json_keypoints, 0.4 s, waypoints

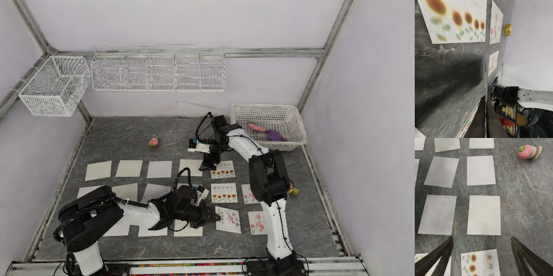R 422 -49 75, 1 58 -81, 100 -3 0, 91. L 171 -104 57, -2 -88 -47, 4 -47 88, 2. Camera -109 -56 883, 63 -2 -78, -2 -100 1
{"right": {"points": [420.2, -118.4, 172.3, 366.3, -47.0, 74.9, 477.4, -50.2, 74.5]}, "left": {"points": [173.0, 1.6, 113.2, 171.5, -109.4, 66.3, 170.5, -99.1, 47.0]}}

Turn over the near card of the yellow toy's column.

{"right": {"points": [422.3, -102.4, 138.9, 370.4, -30.8, 40.4, 481.9, -39.1, 39.0]}, "left": {"points": [172.5, 1.6, 108.4, 176.5, -118.6, 79.1, 174.6, -89.9, 25.1]}}
